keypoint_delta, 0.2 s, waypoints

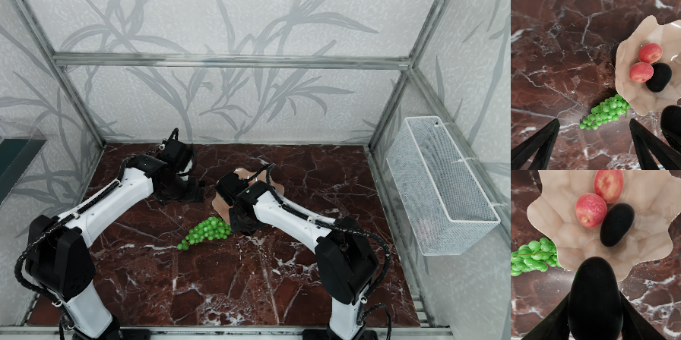R -13 788 422, -4 96 29, 99 -1 16, 55. L -197 742 487, 12 94 33, 99 -10 -7, 93. Camera 902, 1 78 63, 100 -1 0

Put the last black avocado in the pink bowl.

R484500556498500488482501503 L496501489509500487501504495
